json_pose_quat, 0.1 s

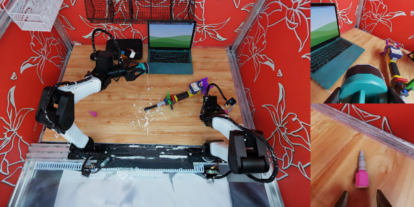R 224 -406 37, 40 -67 -63, -85 -53 3, 38. L 393 53 200, 42 -87 -27, -86 -47 20, 62. Camera -154 -33 869, 46 0 -89, 2 -100 1
{"right": {"position": [0.224, -0.406, 0.037], "rotation": [0.221, 0.791, -0.433, 0.372], "gripper": 0.038}, "left": {"position": [0.393, 0.053, 0.200], "rotation": [0.374, 0.713, -0.353, 0.477], "gripper": 0.062}}

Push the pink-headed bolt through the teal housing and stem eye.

{"right": {"position": [0.230, -0.413, 0.027], "rotation": [0.214, 0.785, -0.436, 0.386], "gripper": 0.037}, "left": {"gripper": 0.050}}
